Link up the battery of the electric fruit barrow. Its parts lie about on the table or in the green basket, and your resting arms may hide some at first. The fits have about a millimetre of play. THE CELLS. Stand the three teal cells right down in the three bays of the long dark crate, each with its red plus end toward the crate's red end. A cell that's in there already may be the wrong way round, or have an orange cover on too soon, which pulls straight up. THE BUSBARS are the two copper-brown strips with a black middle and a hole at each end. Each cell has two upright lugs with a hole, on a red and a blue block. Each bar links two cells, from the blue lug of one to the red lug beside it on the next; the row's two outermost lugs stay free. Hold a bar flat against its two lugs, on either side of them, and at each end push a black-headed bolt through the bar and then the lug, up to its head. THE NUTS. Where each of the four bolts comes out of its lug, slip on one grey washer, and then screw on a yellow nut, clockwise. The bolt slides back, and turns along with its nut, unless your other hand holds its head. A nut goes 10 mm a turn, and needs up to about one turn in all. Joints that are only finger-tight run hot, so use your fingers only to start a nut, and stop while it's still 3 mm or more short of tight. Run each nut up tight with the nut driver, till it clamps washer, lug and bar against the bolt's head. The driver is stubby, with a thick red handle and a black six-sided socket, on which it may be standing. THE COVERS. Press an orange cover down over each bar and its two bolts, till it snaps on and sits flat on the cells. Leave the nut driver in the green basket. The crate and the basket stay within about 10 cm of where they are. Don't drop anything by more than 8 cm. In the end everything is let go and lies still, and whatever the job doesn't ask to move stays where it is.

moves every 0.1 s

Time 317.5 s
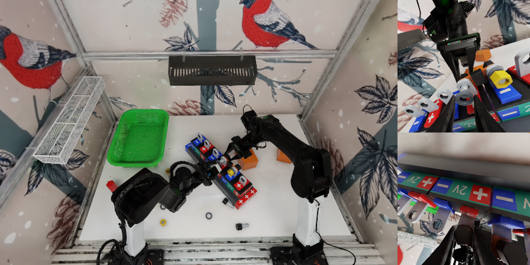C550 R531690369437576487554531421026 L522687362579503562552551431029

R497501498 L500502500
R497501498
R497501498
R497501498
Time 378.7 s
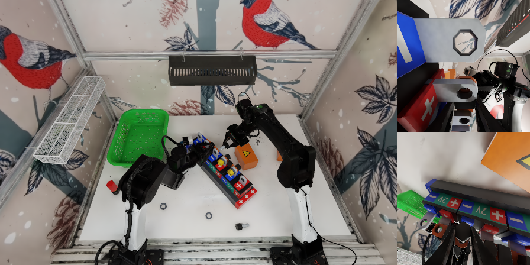C550 R532690387450587500558533426024 L517687386579501561501400500032

R500494498
R500494498
R499492498
R499491499
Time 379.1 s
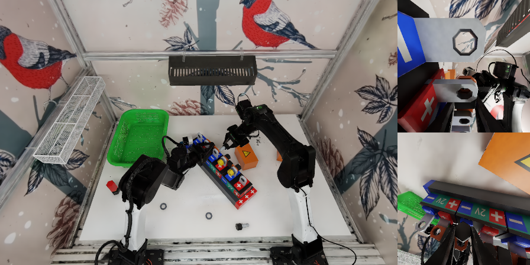C550 R532691386451587500558533425024 L517687386579501561501400500032

R499490499
R499493499
hold
R500503500
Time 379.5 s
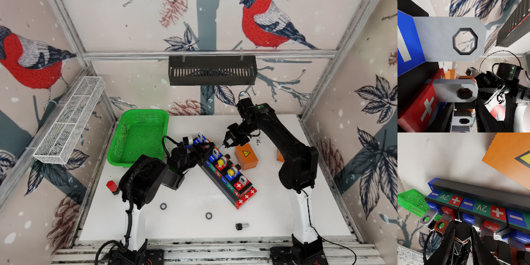C550 R531688386450586502558535426024 L517687386579501561501400500032

R500504500
R500504500
R500503500
R500503500
R500503500
R500503500
R500503500
R500502500
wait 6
R499502500
R498502500
R498502499
R497502498
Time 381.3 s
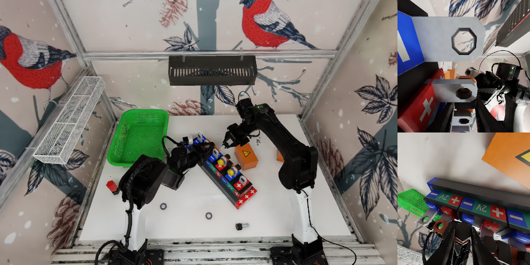C550 R531688386450587501558535426024 L517687386579501561501400500032

R498503498
R498504498
R498502499
R498499499
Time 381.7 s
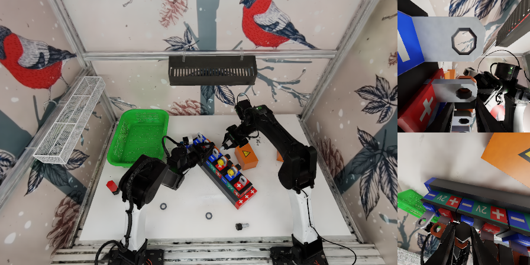C550 R531690386450587501558534426024 L517687386579501561501400500032

R498495499500501501490
R497492498499502501490
R497492497499503501490
R497492497499503501490
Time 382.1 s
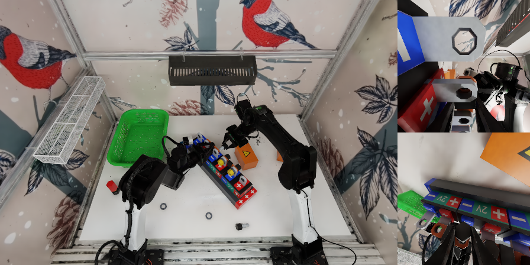C550 R530690386450587501557533424024 L517687386579501561501400500032

R496495496502498501490
R495497496504494501490
R494496495504495501490
R493492494503497501490
